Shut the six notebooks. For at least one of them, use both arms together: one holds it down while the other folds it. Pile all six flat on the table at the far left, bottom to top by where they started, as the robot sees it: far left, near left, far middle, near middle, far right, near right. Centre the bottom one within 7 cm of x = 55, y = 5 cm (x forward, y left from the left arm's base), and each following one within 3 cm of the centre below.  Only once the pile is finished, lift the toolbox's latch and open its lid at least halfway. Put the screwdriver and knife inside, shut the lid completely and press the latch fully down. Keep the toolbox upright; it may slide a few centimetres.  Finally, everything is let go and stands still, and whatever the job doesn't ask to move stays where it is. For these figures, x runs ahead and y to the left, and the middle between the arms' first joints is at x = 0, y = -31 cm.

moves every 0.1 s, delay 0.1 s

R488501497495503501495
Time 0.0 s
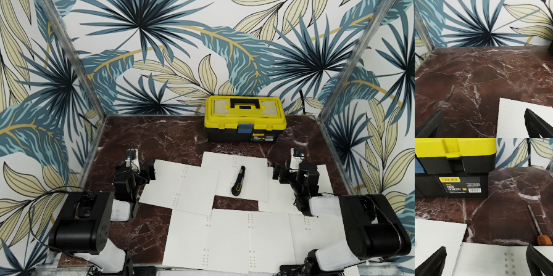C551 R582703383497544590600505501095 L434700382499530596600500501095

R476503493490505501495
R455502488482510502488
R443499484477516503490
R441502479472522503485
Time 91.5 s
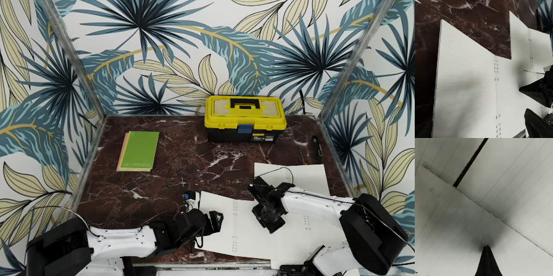C551 R554723326500600501553501415000 L506707327558562553576436492095

R500520495 L511478504503500491500
R500519495 L510479504503501491500
R500519495 L508482503503501493500
R500520495 L507487502502501495500
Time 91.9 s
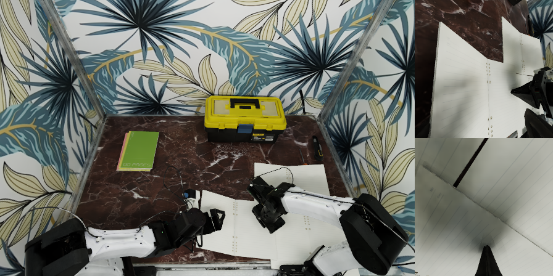C551 R554723326500600501553501415000 L508704328561557555572431491095

R500520495 L504494501
R500519495 L502497501
R500519495 L502498500
R501520495 L501499500
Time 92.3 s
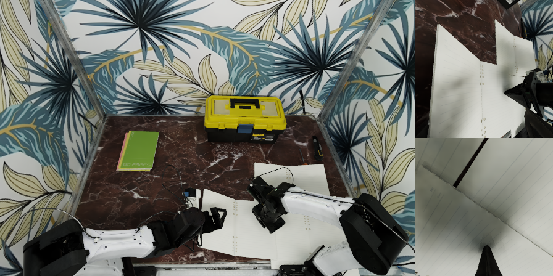C551 R554723326500600501553501415000 L509701328563554555570429490095

R500520495
R500519495
R500519496
R500519496 L499502500
R500519495
R500520495
R500520495
R501520495
R500519495
R500519495
R500519496
R500520495
R500519495
R500513497499500500500 L498506509501495501500
R500507499 L497510517503490502500
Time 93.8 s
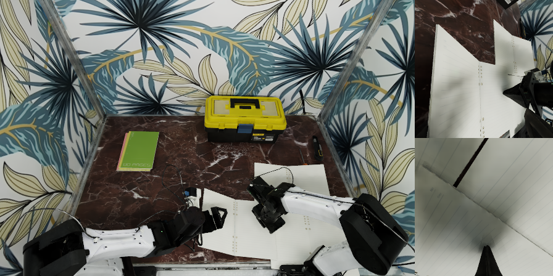C551 R554723326500600501553501415000 L509701328564554555569429489095

R500507498 L498509516503491501460
R500507498 L499501512503493499460
R500507498 L501492509503495496460
R500508499 L501492506502496496460
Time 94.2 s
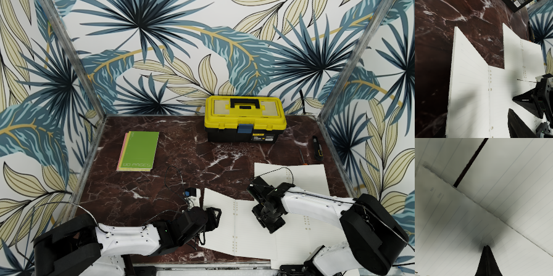C551 R554723326500600501553501415000 L508705331559556559573432492051

R500508499 L501494505501496497460
R500508498 L501494504501497497473
R500508498 L502496502501498498490
R498508498 L501498501
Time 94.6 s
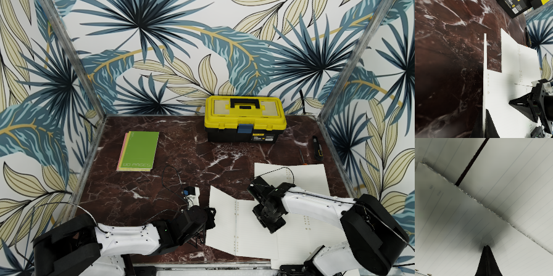C551 R555723326500600501553501415000 L509704332558554560571430495003

R498508498
R498508498 L500499502
R498492499 L499490503502499502498
R498476500499500501500 L498480503502499503498
R500465501 L495463506502499506498
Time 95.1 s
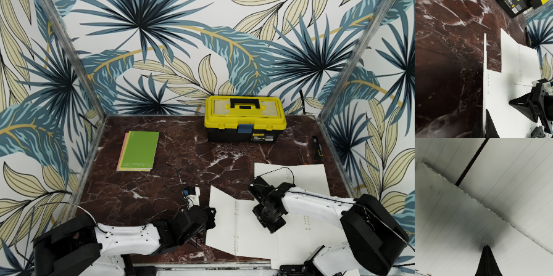C551 R555722326501600501553500415000 L509703333558554561572430494002

R502458502 L491451505501500507498
R517466509500497497500 L483440507499500510499
R532475515499494491500 L473438508497500515499
R537489532499490483500 L458443513496499520499
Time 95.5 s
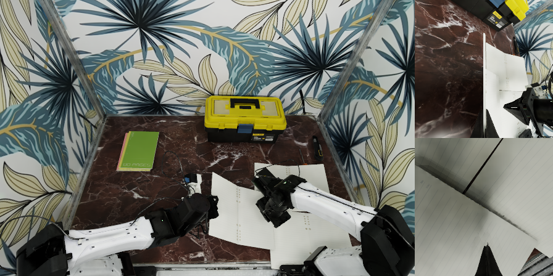C551 R557711329500600503552503414000 L509682337556551565573432490002

R535498546501484477500 L449450513494500522499
R529506557503480473500 L442461515492500524499
R527509561505479472500 L440468517491501525499
R524509565509478472500 L449479530491502527499
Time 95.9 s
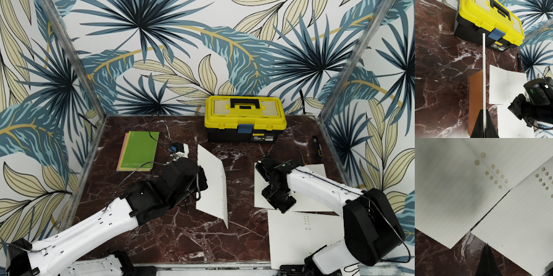C551 R566710339516599502559492419000 L498660347545555570581442493002

R523510569511478473500 L458488542490502528499
R518509562511480477500 L470499553490503529499
R515506555510484481500 L476502557490503528499
R508510539509489487500 L474502558492504525499
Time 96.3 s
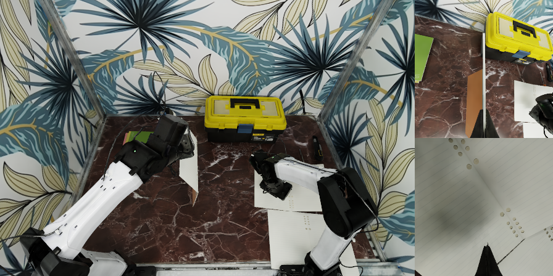C551 R574716356541590513571477433000 L482649368521567571595469501002

R504516528507493492500 L468501560493503524499
R501520518506496495500 L456503558494502522499
R501522512504498497500 L450504556495503521499
R500520505501499499500 L444507550494503519499
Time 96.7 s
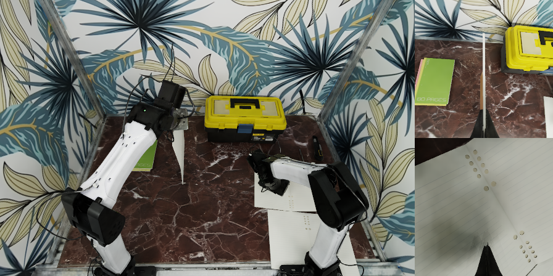C551 R575720362546587520574475437000 L472648393504572569600492501002

R497518501499499501500 L441507548494503518499
R496517497496499502500 L446507539495503515499
R495521492494500503500 L452508531495504512499
R495520491494500503500 L464508518494504508499
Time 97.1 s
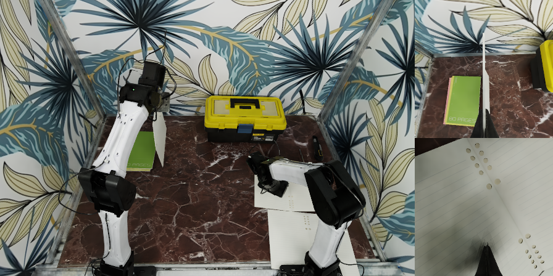C551 R575722362546587520574475438000 L452648412491572569599511502002

R495520492494500503500 L474506513495504505499
R495520492494500503500 L488506503495503501499
R495520492494500503500 L497507496494503499499
R495520493494500503500 L503508493494503497499
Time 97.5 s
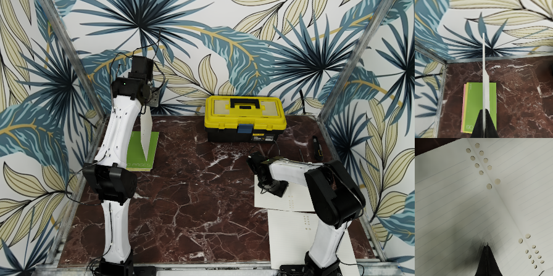C551 R575722362546587520574475438000 L443648418485571569598519501002

R495520493495500503500 L503507494495502496499
R495520493495500503500 L503508494496502496499
R495520492494500503500 L503508495496501496499
R495520492494500503500 L502507496497501496499
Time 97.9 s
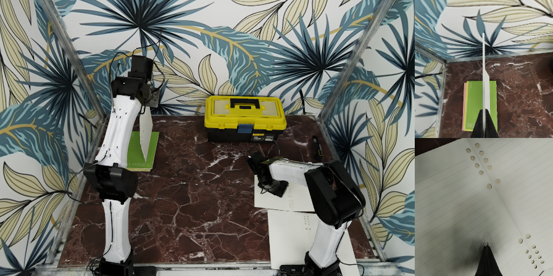C551 R575722362546587520574475438000 L443649418486573567598519499002

R495520492494500503500 L501504496498500497499
R495520493494500504500 L500502498
R495520493495500504500 L500500498
R495520493495500503500 L500498499
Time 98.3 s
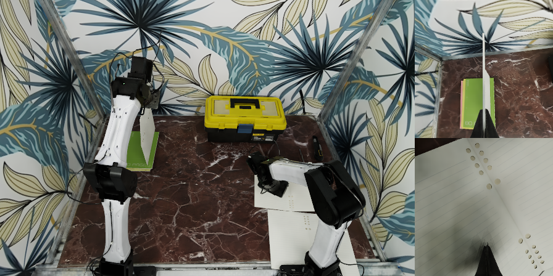C551 R575722362546587520574475438000 L444651417489575565598517497002

R496520493495500503500 L499497499
R496520492494500503500 L499497499
R495520492494500503500 L499497499
R496520491494500503500 L499497499
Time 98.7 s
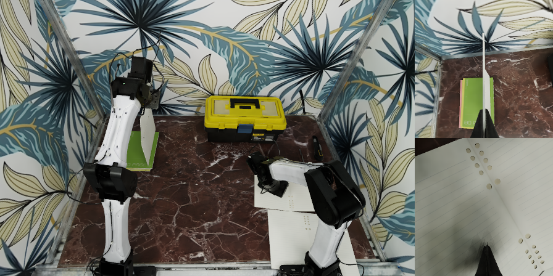C551 R575722362546587520574475438000 L444651417489575565599517497002

R496520492494500503500 L500497500
R495520492494500503500 L500497500
R495520492494500503500 L500497500
R495520492494500503500 L500497500
R495520493495500503500 L499497500
R495520493495500503500 L500497500
R495520493495500503500 L500497500
R495520492494500503500 L500497500
R495520492494500503500 L500497500
R495520492494500503500 L499497500
R488520492495500503500 L490501500
R482520492495500503500 L481506501
R474521492495500503500 L470514503501500502499
R466520492495501504500 L465517507502501502499
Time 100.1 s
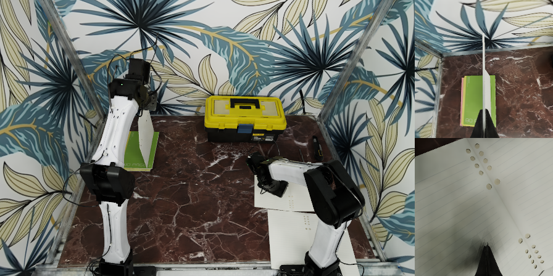C551 R575722362548586520573473438000 L440653416488576564599517499002

R460521491495501506500 L468518510503503503499
R457521490495501507500 L472521511504504503499
R456521490495502507500 L476529509502505504499
R457522491495502507500 L479532509501505503499
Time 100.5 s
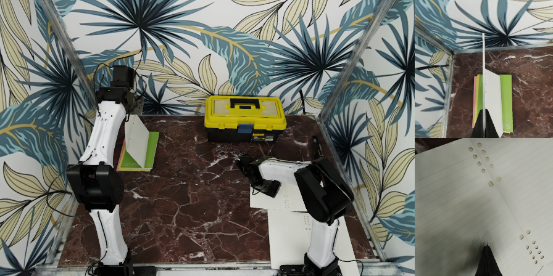C551 R568722362550584520573471439000 L426658415482575564598521503002

R457522490495503508500 L482537510501506504499
R457522490496503508500 L483536510502506505499
R457522490496503508500 L484532508503505506499
R456523490496503507500 L488530509504505508499
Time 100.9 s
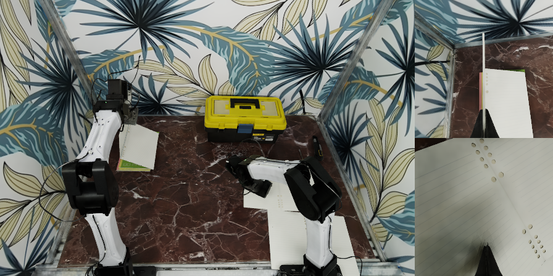C551 R559722362550584520574471439000 L419672415481576562597524501002

R456523490496503507500 L492531510505505510499
R457523490496503507500 L494530510505504511499
R456523490496503507500 L498532509504503514499
R454524489496503507500 L503532510504502517499
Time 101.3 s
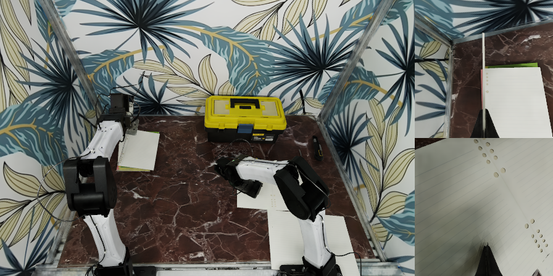C551 R550722362550584520574471439000 L416685415477575563595531498002

R458524489496503507500 L506528510504502517499
R454524489496503507500 L514525510503502520499
R451525489496503506500 L518524510502502524499
R446525489496503506500 L517524508501501523499
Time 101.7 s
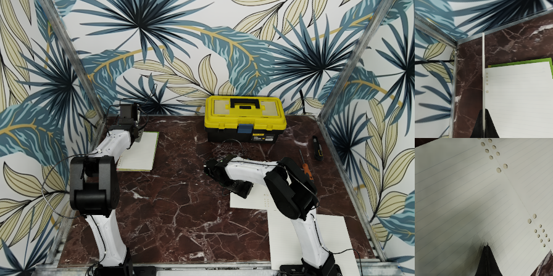C551 R541722362550584521573472438000 L417691415466568565589546499002

R444526487496503506500 L513526506499501521499
R445526486496504506500 L504521504499500515519
R447526486495504505500 L499516504499499510519
R455527486495504504500 L499517503499499506533
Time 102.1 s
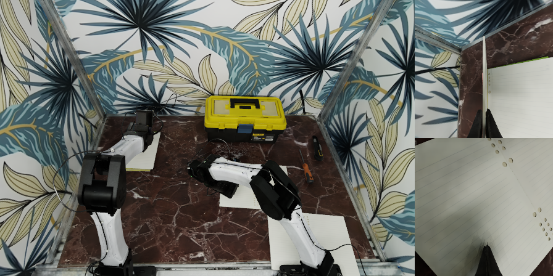C551 R527722362549585522574473438000 L423694417457560568580560498013

R462527485495504504500 L503524501497500504520
R477519487497503502500 L510534500495501503531
R486511491498502501500 L514542499494501503521
R491500493500501500500 L517549498493501502531
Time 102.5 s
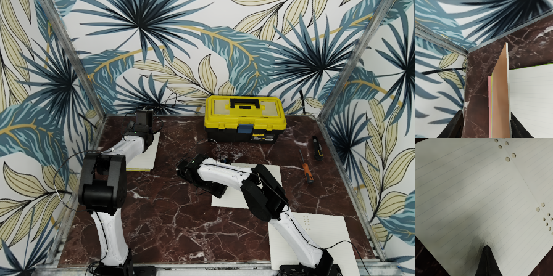C551 R518722362548585522574475437000 L422693418454556569578562502054

R494490495500500499500 L520550497493501502521
R503478496499502501500 L518546496494500501525
R512468496498504503500 L516540496496499501515
R514466497498505504500 L513534497496499500508
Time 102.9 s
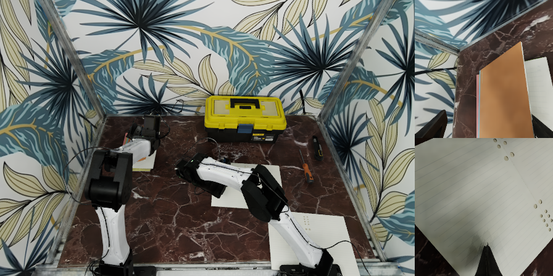C551 R518721362547586521573475437000 L426700418454557568577563499087

R522469497498507508500 L512530497496499500500
R529480498497508510500 L511528497496500500500
R534490497495509511500 L512526497496500501500
R528494502496509514500 L513526497496500501500
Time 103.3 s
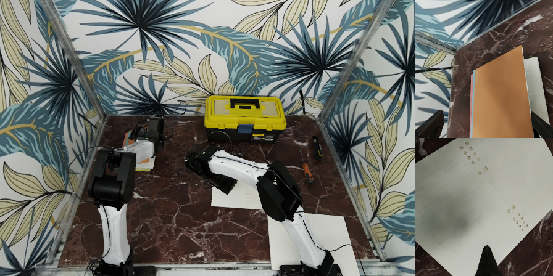C551 R527712360543589514569477432000 L429703418454557568578563499094

R524496504498509516500 L515525497496500501500
R522497504499508517500 L517523497496500501500
R522497504499508517500 L518521497496499501500
R521496505499507518500 L518519498495499501500
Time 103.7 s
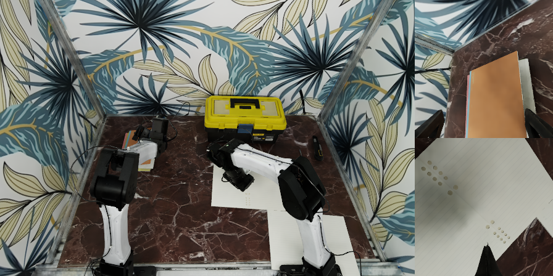C551 R539710360534594505563482424000 L433704418454556569577563500094

R521497506500507518500 L518511495495499501500
R522498505500506518500 L517505491494499501500
R519498505500505517500 L515501487493500501500
R515499506501504515500 L514496487494500501500
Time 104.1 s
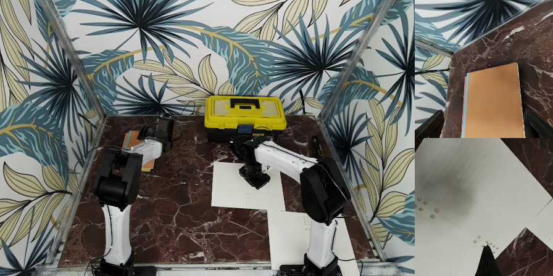C551 R550710360522598500557487419000 L438702418454556569578563500094

R509499506501503513500 L512490489496500501500
R502499506502500510500 L509490493
R500498505502500509500 L506496495
R501498505502500508500 L504502496497499501500
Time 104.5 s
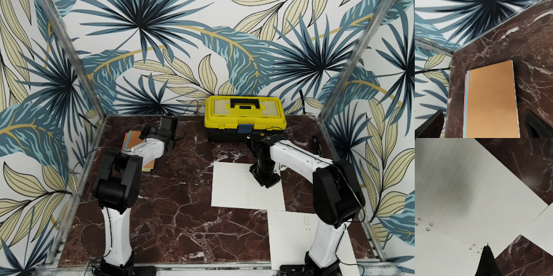C551 R557710360511599498552492415000 L441699415454557568578563498094

R503498505502501507500 L503506496496499501500
R504498505503501507500 L504505497497500501500
R503498505503500506500 L504505497497500501500
R502497505503500506500 L504506497497500501500
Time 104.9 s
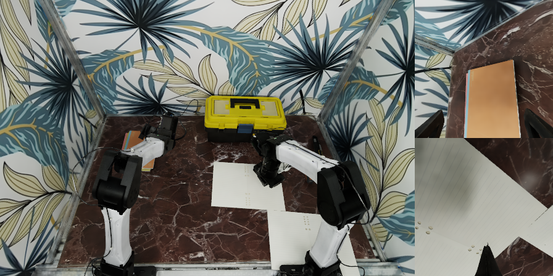C551 R560710360506600497551495414000 L441698415454558567577563499094

R502497506503501506500 L503506498
R500498506502500505500 L501505499
R498498505502500504500 L499506499
R496498505502499504500 L499506500
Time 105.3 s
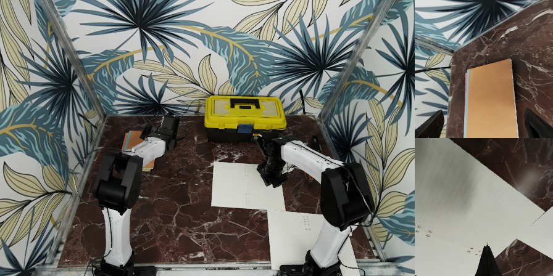C551 R562710360503600497549496413000 L442698414454558567577564498094

R495498505503499503500 L499506500
R495498505503499503500 L499506500
R496497505503499502500 L500505500
R496497504502499502500 L500504500
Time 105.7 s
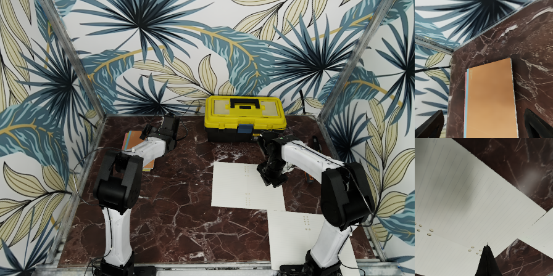C551 R561710361501600498550497413000 L442699414453559566577564498094

R497498503 L500502500
R498499502
R499499502
hold
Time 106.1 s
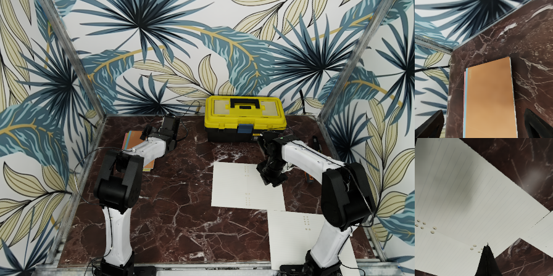C551 R561709361500600499550499414000 L442700414453559566577564497094

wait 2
L504501487498499497500
L507503473495499493500
L517505448490498487500
L526504427485498481500
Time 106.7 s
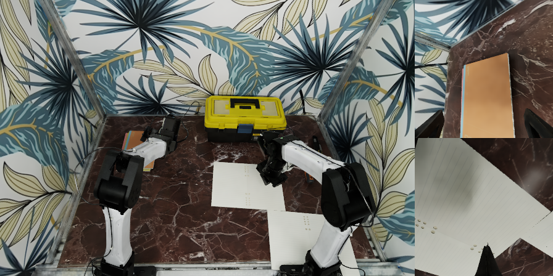C551 R561709361500600499550499414000 L442702411454562563579562497094

R505503503 L536501418483497476500
R509507506 L541504415480497474500
R519515510 L549514417475497473500
R525523513 L554522419470498473500
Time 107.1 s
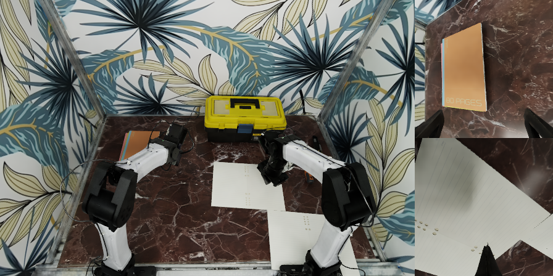C551 R562709363499600500550500413000 L454701390467578554589544491094

R524527511 L565526435467499473500
R520530506497498499500 L573522450467499472500
R510532500496498499500 L582520468469500474500
R504532498496498499500 L584524471470501477500
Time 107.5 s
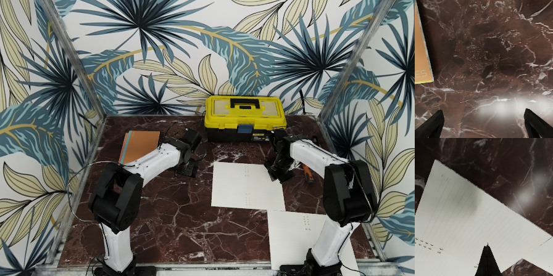C551 R570713367499600502549503413000 L475706376490595531597516482094

R501530496496499499500 L584525470471502480500
R501528496497499499500 L583523471473503482500
R502525495497499499500 L568516475477502486500
R502524495497500499500 L554512478481502489500
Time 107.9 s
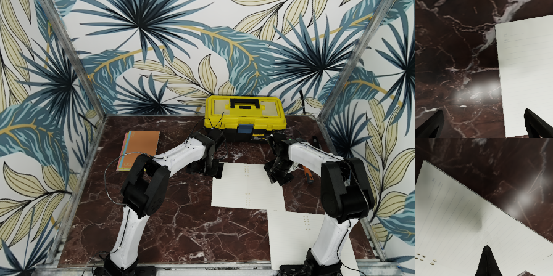C551 R570718368499600502550502413000 L500713373508599512597495478094

R502524494496500499500 L527511480485501494500
R502525493496500499500 L510514481489500497500
R502528491496500499500 L499515483491500499500
R503532489496500499500 L498516486493500500500
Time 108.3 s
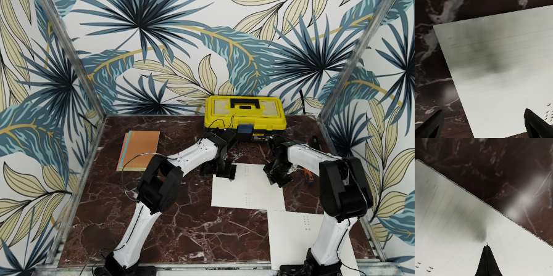C551 R570721368499600503550503414000 L515717371517599502596484477094

R503534488496500499500 L497517487493500500500
R503534488496500499500 L498517489494501500500
R503533489496500499500 L498517489494501500500
R503533489495500499500 L498516489495501500500
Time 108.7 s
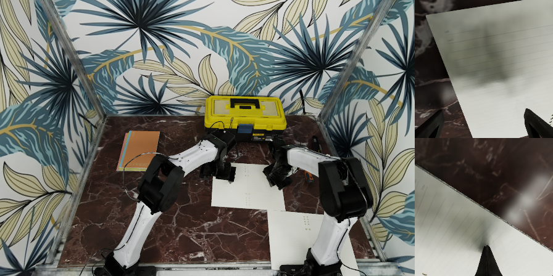C551 R570723367499600504550504414000 L514720370516599500596484478094

R503533489494500499500 L498515489495501500500
R503533489494500499500 L497514489495501500500
R503533489494500499500 L498512490495501500500
R503533489494500499500 L497512490495501500500
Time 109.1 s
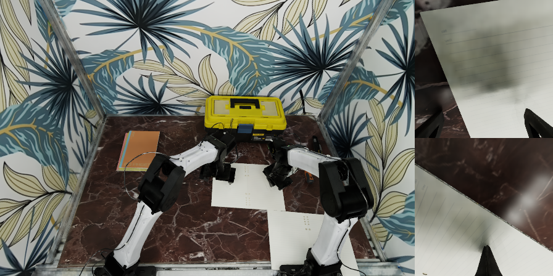C551 R570723367499600504550504414000 L514722370516599500596484479094

R503533489494500499500 L498512490495501500500
R503533489494500499500 L498512490495501500500
R503533489494500499500 L498512489495501500500
R503533489494500499500 L498512490495501500500
R503533488494500499500 L497512490495501500500
R503533489494500499500 L497512490495501500500
R503533489494500499500 L501513490494502501500
R503533489494500499500 L505514490492504502500
R503533488494500499500 L510513491492504501500
R503533489494500499500 L514513491493503500500
R503533489494500499500 L517512487494503498500
R503533489494500499500 L520512485495503497500
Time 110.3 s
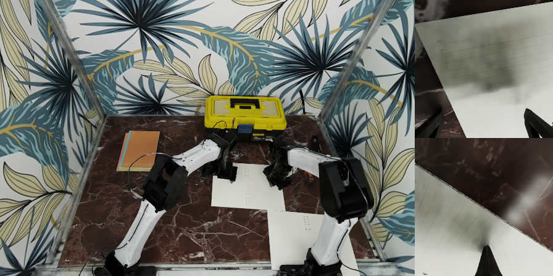C551 R570723367499600504550504414000 L516722371515599498597485479094

R503533489494500499500 L530508484495505492500
R503532489494500499500 L540504485495506487500
R503533489494500499500 L537502487496505487500
R503533489494500499500 L536501487496506486500
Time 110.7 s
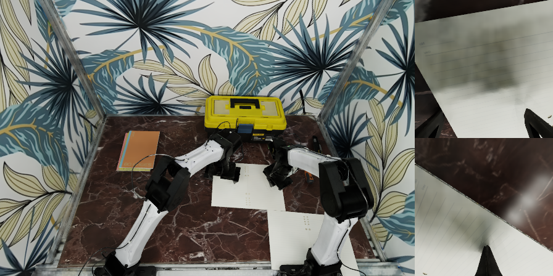C551 R570723367499600504550505414000 L519722371515599499596485478095

R502533488494500499500 L537498488497506486500
R502533488494500499500 L539495489498507485500
R502533488494500499500 L540488489498507484500
R502533488494500499500 L541481490498507484500
R502533488494500499500 L541477491498507484500
R502533488493500499500 L540473490498507485500
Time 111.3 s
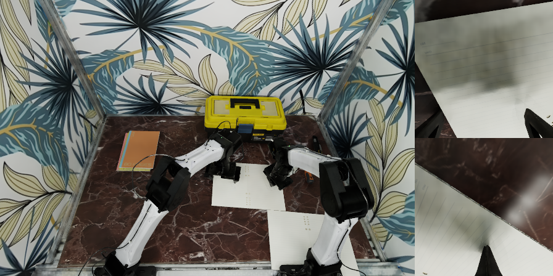C551 R571723367499600505550505414000 L519721372515599499596485478095

R501533487493500499500 L538473488499506486500
R500533486493499499500 L536474486499506487500
R499533486492499499500 L536476486502505487500
R499533486492499499500 L537474486505505486500
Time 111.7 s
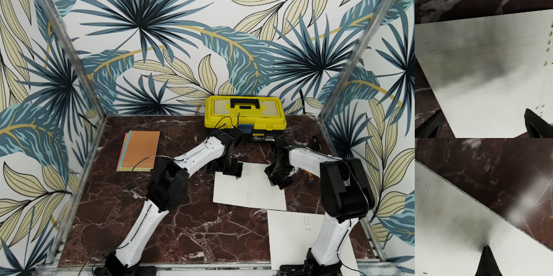C551 R572723368499600506549505413000 L521716373517599501596484478095

R499533486492499499500 L537473485509504485500
R499533486492499499500 L538470484513504484500
R499533486492500499500 L538467483514504483500
R499533486492500499500 L539467484514504483500
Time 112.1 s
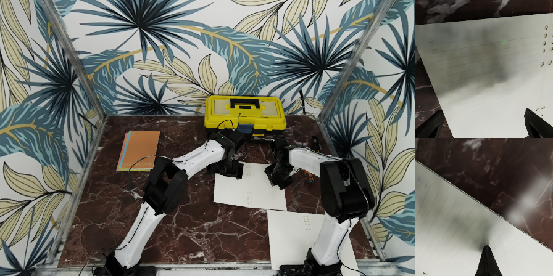C551 R572723368499600506550505413000 L521715372517598510597485478095

R498533486492500500500 L538471484514504483500
R498533486492500500500 L537474484514504484500
R498533486492500500500 L537476484513503484500
R498533486492500500500 L536475484513502483500
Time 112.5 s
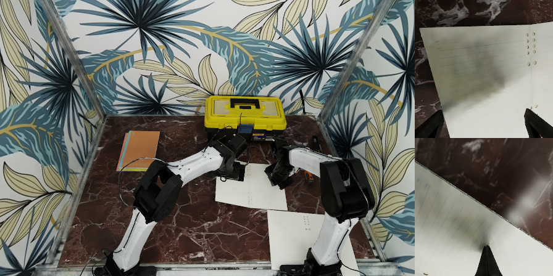C551 R572723368500600506550505413000 L523712371519595524596486478095

R498533486492500500500 L536475484511501481500
R498533486492500500500 L535475484509501479500
R497533486492500500500 L534475484507501476500
R497533486492500500500 L532475484505501474500
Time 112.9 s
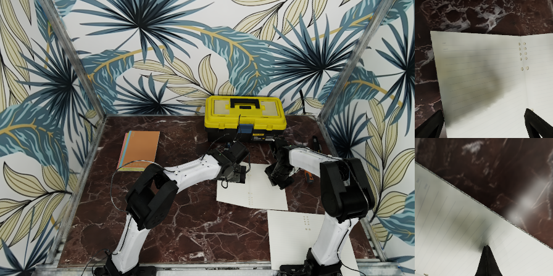C551 R572723368501600506550505413000 L524709371522589539597484481095

R497533486492500500500 L531475484504500472500
R497533486492500501500 L530476484503499471500
R497533486492500501500 L527477483502499468500
R497533486492500501500 L525478482501500467500
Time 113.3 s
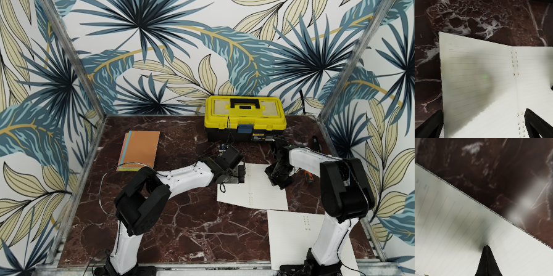C551 R572723368501600506550504413000 L524708370532582547595470487095

R497533486492500501500 L522479483501501465500
R496533486492500501500 L518477488502500465500
R496533486492500501500 L511474497506497466500
R496533486492500501500 L504470506509494468500
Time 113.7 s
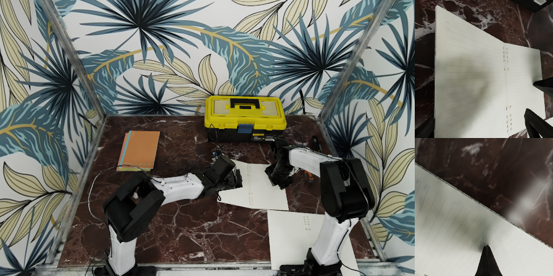C551 R572723368501600506550504413000 L525710365548573548586449493095

R496533486492500501500 L505468509509496475500
R496533486492500501500 L506468509508498481500
R496533486492500501500 L509468508507500486500
R496533486492500501500 L507472504506501490500
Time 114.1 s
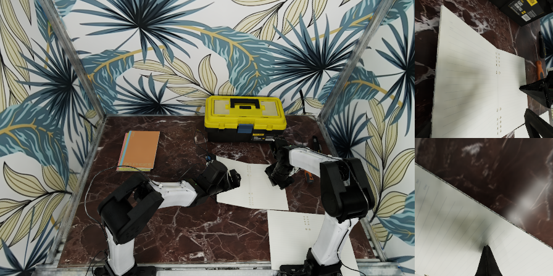C551 R572723368501600506550504413000 L525708366556563554576435496095

R496533486492500501500 L504477502505502492500
R496533486492500501500 L503479501504502493500
R496533486492500501500 L502483501503502495500
R496533486492500501500 L501490501502502497500
